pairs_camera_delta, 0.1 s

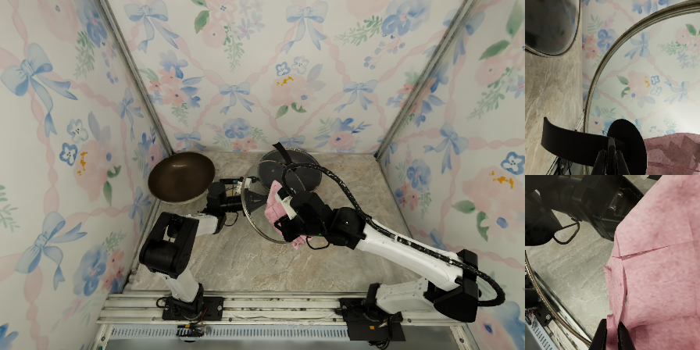R 53 158 702, -58 16 80, 76 -26 60, 9. L 11 93 819, 98 -11 14, 4 -64 -76, 6. Camera 882, 1 -63 -77

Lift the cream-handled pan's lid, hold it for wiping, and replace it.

R: position x=+0 y=+0 z=+0 rotation rx=+0.0 ry=-0.1 rz=-0.1 grip=-9 | L: position x=+4 y=+1 z=-3 rotation rx=+0.0 ry=+0.5 rz=+0.5 grip=-6
